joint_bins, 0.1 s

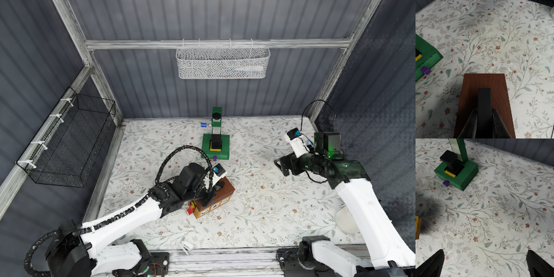R joints 2 61 62 -47 -16 -16, 295 -247 244, 64 30 -70, 42 -91 -1, 92. L joints -49 69 47 -18 6 7, 219 21 173, 41 -65 -64, -86 -52 -2, 14. Camera -122 54 880, 63 -1 -77, -2 -100 -1

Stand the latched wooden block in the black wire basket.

128 128 128 128 128 128 255 128 129 128 125 127 128 0
